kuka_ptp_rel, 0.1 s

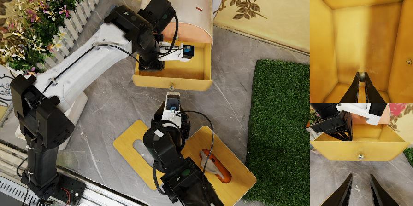R joints 57 103 58 13 36 20, 342 41 133, 87 26 -42, 29 -96 1, 40. L joints -19 126 119 -67 7 53, 460 126 132, 23 -19 -95, -94 -31 -16, 11. Camera 162 13 742, 27 12 -96, 37 -93 -1

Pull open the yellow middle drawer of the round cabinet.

R: GRIP(40.0)
L: PTP_REL {A1 0.01, A2 0.20, A3 -0.58, A4 0.80, A5 0.02, A6 0.00}
L: GRIP(6.5)
